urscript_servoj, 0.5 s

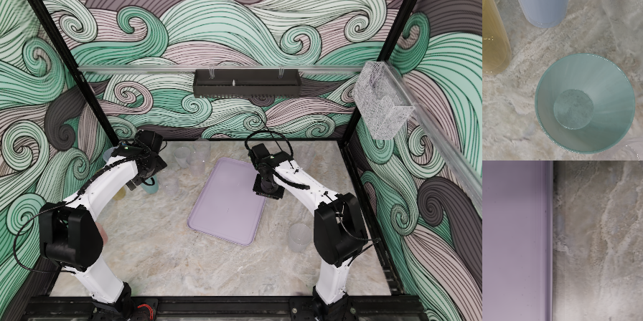R joints 27 105 87 -61 9 43, 354 -154 119, 25 -6 -97, -29 -96 -2, 37. L joints -11 99 85 -53 -28 -53, 408 301 175, 44 40 -81, 72 -69 5, 96. Camera -129 -58 877, 65 0 -76, 0 -100 -1
servoj([0.4742, 1.8337, 1.5098, -1.0617, 0.1632, 0.7537]) # right
rq_move(159) # right
servoj([-0.1903, 1.7307, 1.4887, -0.9284, -0.4954, -0.9217]) # left
rq_move(3) # left

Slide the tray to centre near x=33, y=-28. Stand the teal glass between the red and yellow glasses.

servoj([0.5027, 1.8941, 1.5618, -1.1126, 0.1469, 0.8036]) # right
servoj([-0.2222, 1.8209, 1.6168, -1.0427, -0.5407, -0.9853]) # left
rq_move(0) # left
